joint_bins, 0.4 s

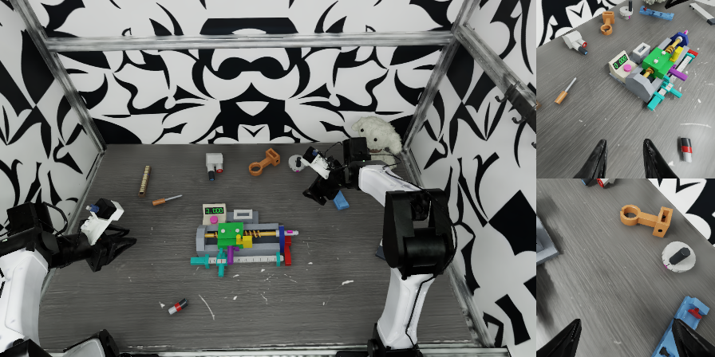R joints 3 112 79 -24 -30 -44, 476 -192 110, 45 53 -72, 82 -56 10, 84. L joints 28 61 48 -54 51 64, 248 281 197, 55 -61 -58, -75 -66 -1, 30. Camera -130 -47 861, 64 -1 -77, -1 -100 0

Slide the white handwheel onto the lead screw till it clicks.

124 164 156 155 120 149 240 128 128 128 128 128 128 85
